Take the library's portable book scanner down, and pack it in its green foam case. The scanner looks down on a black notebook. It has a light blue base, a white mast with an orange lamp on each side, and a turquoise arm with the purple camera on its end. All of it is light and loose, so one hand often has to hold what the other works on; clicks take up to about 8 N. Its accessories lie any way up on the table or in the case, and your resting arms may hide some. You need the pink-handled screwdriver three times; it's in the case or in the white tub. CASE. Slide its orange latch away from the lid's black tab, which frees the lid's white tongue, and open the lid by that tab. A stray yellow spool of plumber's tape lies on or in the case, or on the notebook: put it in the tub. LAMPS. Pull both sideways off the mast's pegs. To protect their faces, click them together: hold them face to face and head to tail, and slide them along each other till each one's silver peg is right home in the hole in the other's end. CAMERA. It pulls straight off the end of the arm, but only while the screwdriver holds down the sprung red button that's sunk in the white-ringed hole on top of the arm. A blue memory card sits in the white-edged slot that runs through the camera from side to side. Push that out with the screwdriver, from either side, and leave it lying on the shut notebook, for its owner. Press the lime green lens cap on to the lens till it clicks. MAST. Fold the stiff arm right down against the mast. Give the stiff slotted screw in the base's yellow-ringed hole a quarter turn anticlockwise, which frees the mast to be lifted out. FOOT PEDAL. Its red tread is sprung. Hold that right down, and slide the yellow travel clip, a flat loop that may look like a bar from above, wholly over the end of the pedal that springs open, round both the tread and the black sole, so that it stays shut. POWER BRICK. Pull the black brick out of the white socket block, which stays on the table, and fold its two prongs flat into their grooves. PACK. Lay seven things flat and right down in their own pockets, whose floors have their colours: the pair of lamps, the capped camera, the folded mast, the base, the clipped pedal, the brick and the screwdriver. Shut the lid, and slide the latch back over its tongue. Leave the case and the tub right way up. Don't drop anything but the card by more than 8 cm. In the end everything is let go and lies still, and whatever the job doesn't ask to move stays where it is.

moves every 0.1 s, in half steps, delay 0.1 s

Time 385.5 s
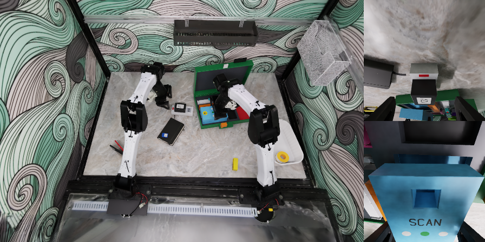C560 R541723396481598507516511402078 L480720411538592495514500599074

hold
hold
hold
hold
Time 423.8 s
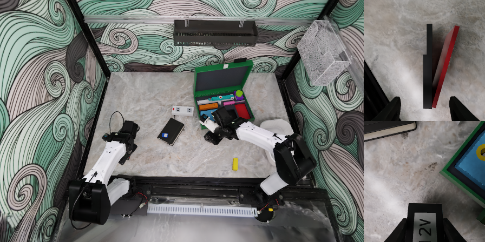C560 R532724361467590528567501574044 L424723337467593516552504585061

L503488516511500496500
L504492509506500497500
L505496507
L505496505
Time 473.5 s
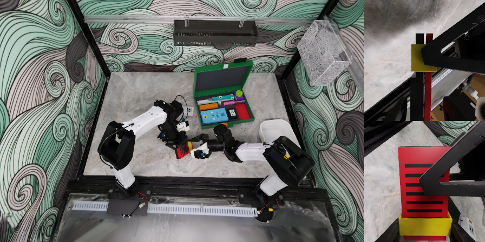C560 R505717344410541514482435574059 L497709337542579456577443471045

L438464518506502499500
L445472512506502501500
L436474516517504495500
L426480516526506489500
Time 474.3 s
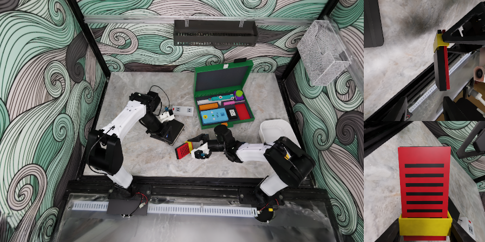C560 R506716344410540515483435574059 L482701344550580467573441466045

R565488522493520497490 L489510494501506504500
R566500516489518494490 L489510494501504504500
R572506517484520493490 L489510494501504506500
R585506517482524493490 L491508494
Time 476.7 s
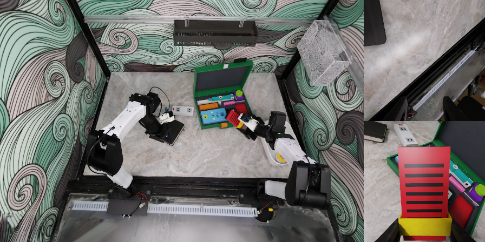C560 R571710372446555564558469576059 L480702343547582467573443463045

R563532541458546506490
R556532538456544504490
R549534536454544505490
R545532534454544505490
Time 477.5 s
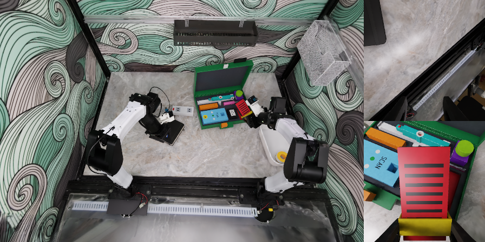C560 R583714386466574558585497553059 L480702343547582467573443463045

R522532520449540499490
R517530517447540500490
R513530514445540498490
R507536507447536498490
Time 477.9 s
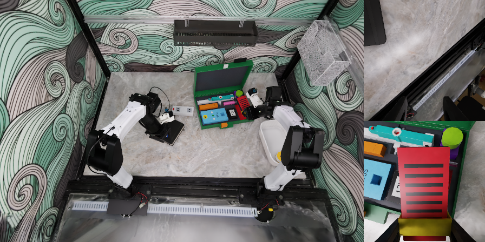C560 R585715394474583549593507537059 L480702343547582467573443463045

R506542499449532497490
R508546488457526496490
R510546480464518494490
R512542477475512495490
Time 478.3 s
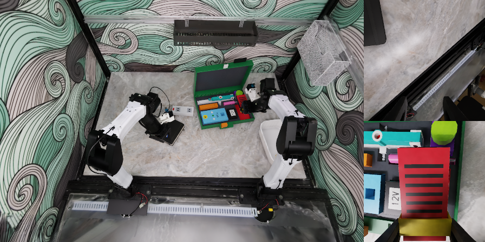C560 R584718398479590537597513522059 L480702343547582467573443463045

R513538481480506493490
R512538486485504495490
R510542488487502494490
R510542488487500494490
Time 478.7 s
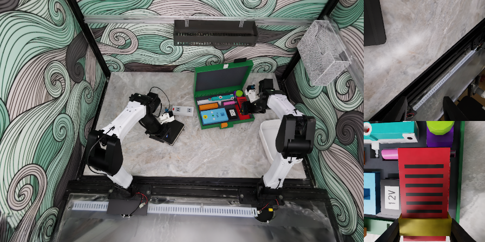C560 R584720397480592534597514518059 L480702343547582467573443463045

R510540488487500494490
R510536486487500494490
R510534486489500494490
R510532486489500494490
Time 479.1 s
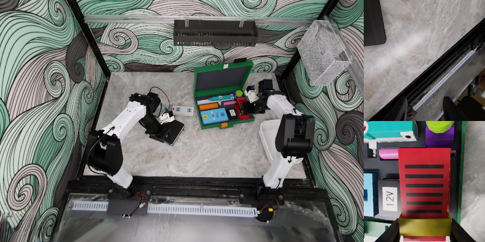C560 R584721397480592534597514518059 L480702343547582467573443463045

R510530486489500494490
R508526486489500494490
R506518489491500496490
R502508489493500497490
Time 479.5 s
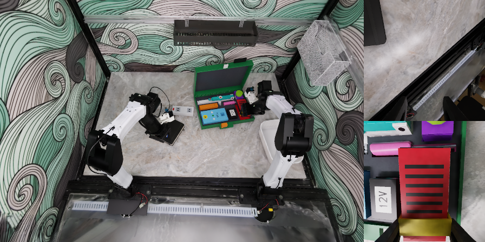C560 R585725396482593531598513517059 L480702343547582467573443463045

R501502494
hold
hold
hold
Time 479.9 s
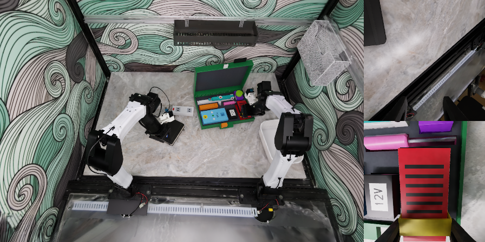C560 R586725395483594529598513516059 L480702343547582467573443463045

R498496502
R498496502
R499496504
R499496504
R499496504
R499496504
R500498508504498501490
R500500510508498500490
R502504510506500501490
R505508507
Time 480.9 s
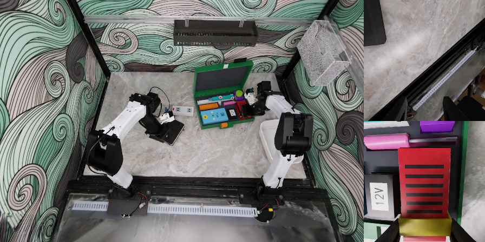C560 R586725395483594529598512517059 L480702343547582467573443463045

R506512501
R506516497
R507520495
R509520492
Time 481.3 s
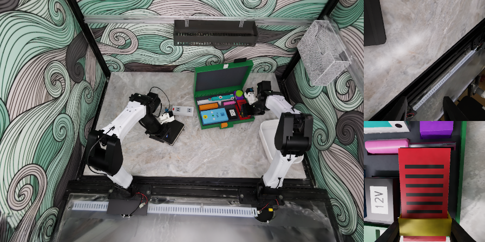C560 R586725396483594531598512517059 L480702343547582467573443463045

R511518492
R511518492
R509518492498502500490
R505516493498502498490
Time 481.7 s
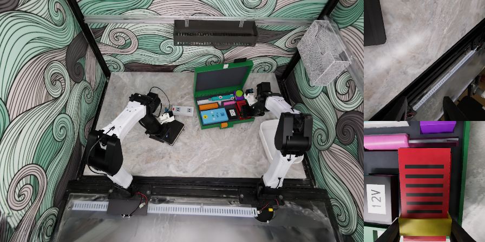C560 R586727395483594530598512518059 L480702343547582467573443463045

R505516493497502496490
R509516492495504493490
R509516494494504491490
R507516495494504491490
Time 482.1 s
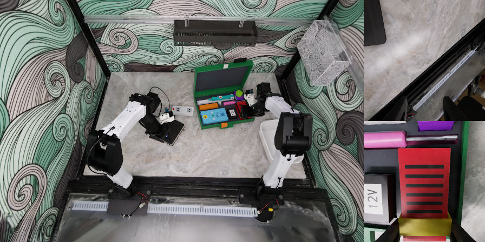C560 R586728395485594530598510518059 L480702343547582467573443463045

R505512495494504491490
R506506497497504493490
R502504500497504493490
R500502500497504494490
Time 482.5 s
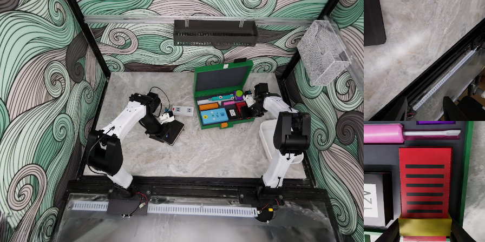C560 R586729395488595528598507518059 L480702343547582467573443463045

R502502500497504496490
hold
R506502499498506498490
R506502501
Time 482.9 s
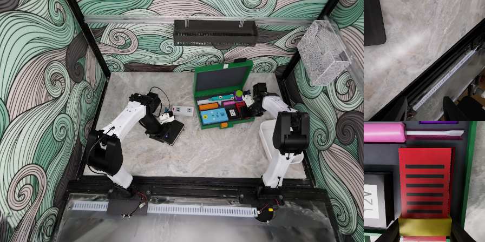C560 R586730395490596527598505519059 L480702343547582467573443463045

R504502501
hold
hold
hold
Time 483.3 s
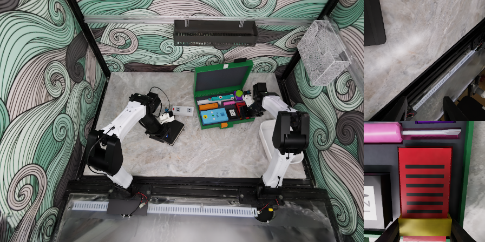C560 R586730395491596526598505517059 L480702343547582467573443463045

hold
hold
R500500500500500500514
R500500500500500500508
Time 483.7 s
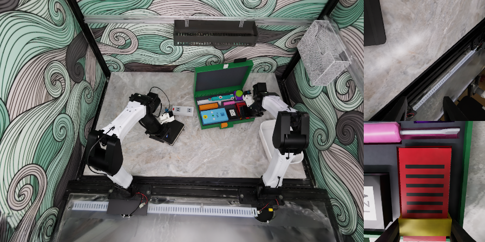C560 R586730395491596526599505516060 L480702343547582467573443463045

hold
hold
R501502496
R501502496
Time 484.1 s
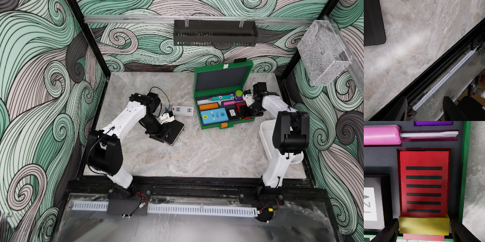C560 R586729395491596527599505516067 L480702343547582467573443463045

R501502496
R499470496500498500500
R500438498
R498424511509484494500
R494420521517470491500
R492432522522458488500
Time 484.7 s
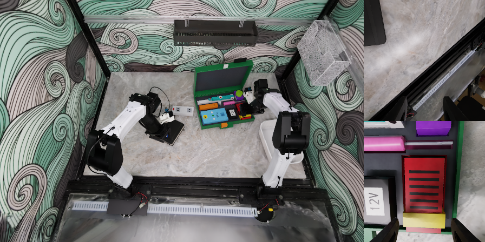C560 R586724397491596528598504518067 L480702343547582467573443463045

R488436525524452485500
R487436531528448485508
R485430537532448484508
R483424542535446481505
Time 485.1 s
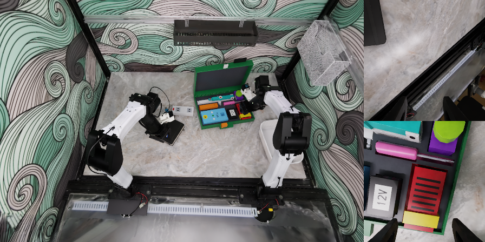C560 R586719400491594532593496537072 L480702343547582467573443463045

R481420542537446481500
R480418544537446481507
R482416544539446480506
R479416542539448480500
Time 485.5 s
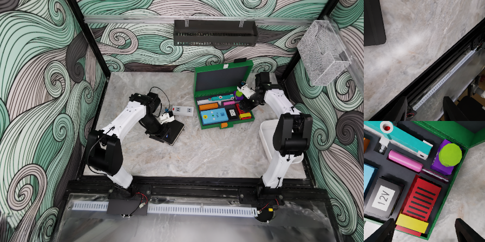C560 R584714405491591541581483557079 L480702343547582467573443463045

R479414541539448480500
R477410541539448479500
R475408541541448478500
R475408539540448476506
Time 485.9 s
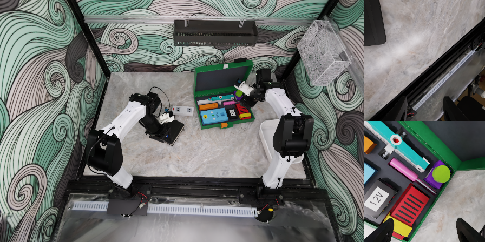C560 R583707410490586549564468570080 L480702343547582467573443463045

R476408535540448476506
R476404535540450474500
R476402533540450474500
R473400531542452474500
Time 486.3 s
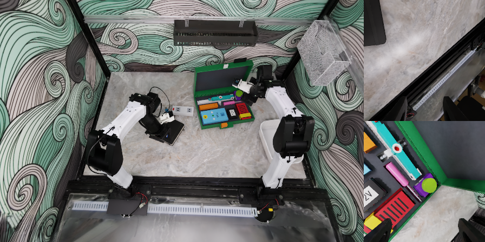C560 R582701414488581557543453577086 L480702343547582467573443463045

R473400529542452474500
R475400527542452472500
R475396527543454470500
R474394525543454470500
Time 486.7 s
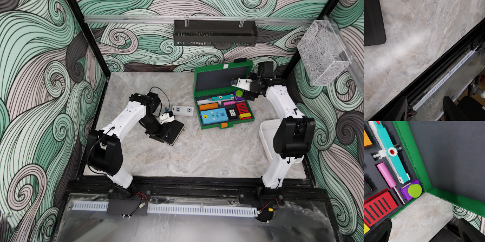C560 R580694418486575564520439576086 L480702343547582467573443463045

R474394523543454470500
R472396538542458472500
R471400550540462472500
R473420550531472482500
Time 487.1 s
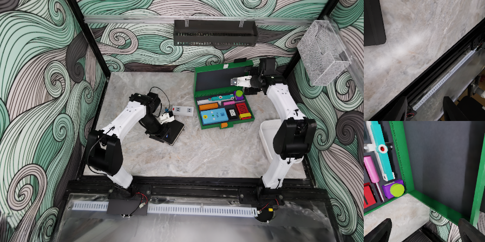C560 R578684422484568572497427568086 L480702343547582467573443463045

R476456543520480488500
R482494532507488495500
R484506525504490497500
R486498523504492499500
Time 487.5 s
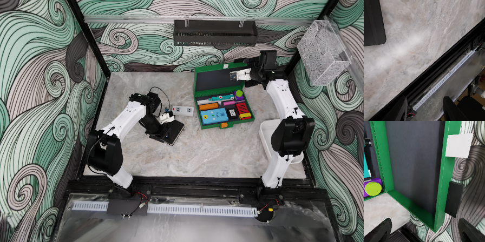C560 R576677428482562577487421560086 L480702343547582467573443463045

R486490521504492499500
R486486521504492501500
R485492515504494501500
R485498507502494500500
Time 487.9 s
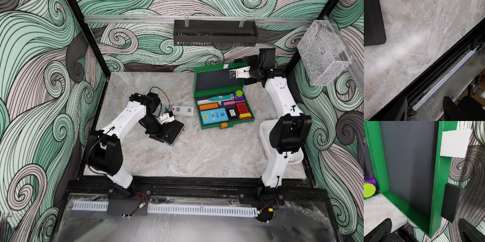C560 R576676432482561577487421559086 L480702343547582467573443463045

R486500503500494500500
R488500502500494500500
R491500504502494500500
R491498504502494500500
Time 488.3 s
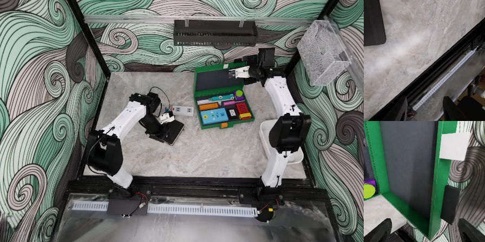C560 R576676432482561577486421560086 L480702343547582467573443463045

R491498504
R493498503
R494496501
R496496501
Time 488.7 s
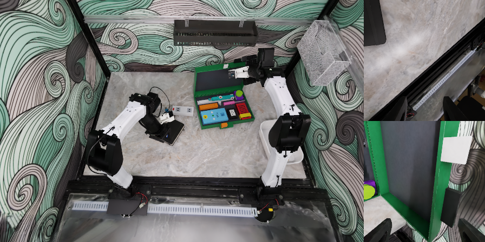C560 R575677432481561577485421560086 L480702343547582467573443463045

R498496500
R500496502
R500496502
R500496502
R500496502
R500496502
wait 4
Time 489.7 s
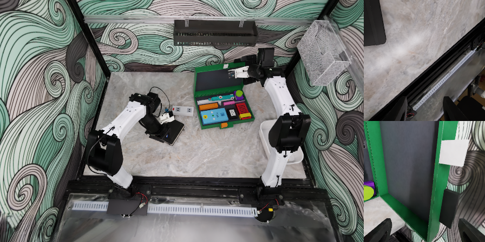C560 R574676432480561577485421559086 L480702343547582467573443463045

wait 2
R500502510
R498504521496500501500
R495508529
R495516529492500501500
R495524525492500501500
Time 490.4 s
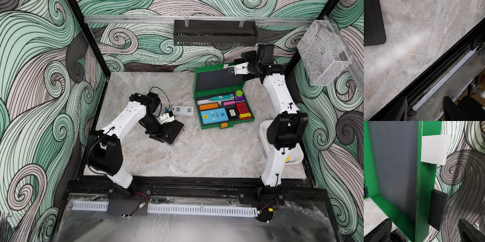C560 R574674437479558579485419556086 L480702343547582467573443463045

R494522523492500501500
R495520515492502501500
R496522509494502501500
R499528504
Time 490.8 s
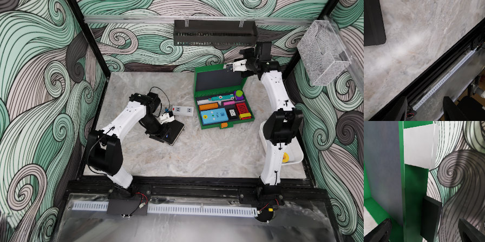C560 R573674442479558579484418555086 L480702343547582467573443463045

R502528502494502501500
R504534499494502501500
R504536497494502501500
R503540495492502501500
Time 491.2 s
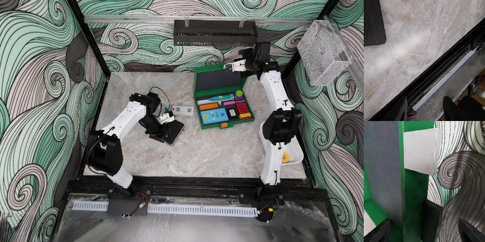C560 R572676443479558579484418556086 L480702343547582467573443463045

R505534493492502501500
R503522495
R505520495
R505516495
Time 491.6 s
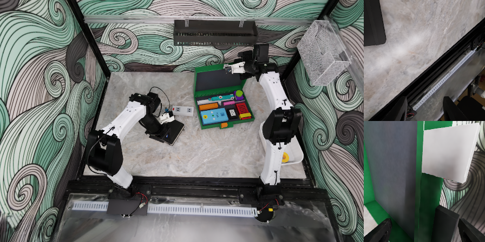C560 R572679443479559578484420557086 L480702343547582467573443463045

R505516493
R505514493
R505514493
R503508493
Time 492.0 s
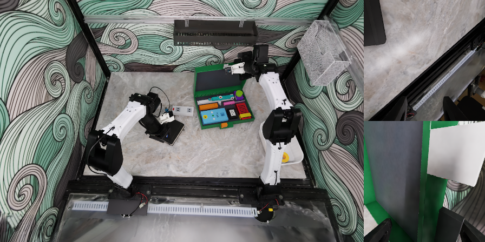C560 R572680443479560577484420558086 L480702343547582467573443463045

R503500495
R504496497
R504492497
R504490497
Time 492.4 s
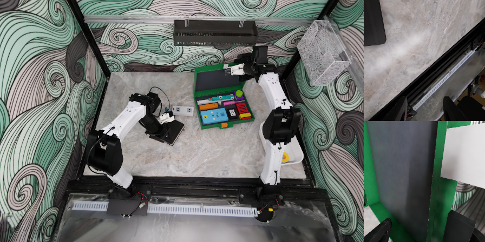C560 R572682442479561576485421559086 L480702343547582467573443463045

R504490497
R504492497
R502492498
R502492498
R500490498
R500492498
R500492498
R500496500
R500498500
